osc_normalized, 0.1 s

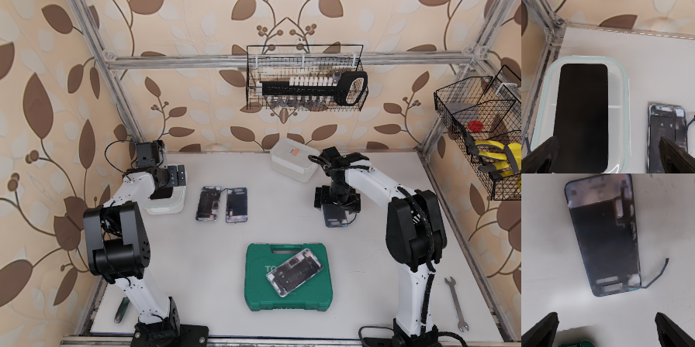R 390 -157 78, 13 -6 -99, -13 -99 4, 91. L 453 405 139, 65 11 -75, 17 -99 0, 90. Camera -176 18 893, 66 7 -75, 7 -100 -4

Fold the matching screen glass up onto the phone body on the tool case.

[0.057, -0.028, -0.013, 0.001, 0.003, 0.032, -1.00, -0.001, 0.000, -0.002, 0.000, 0.000, 0.000, -0.99]
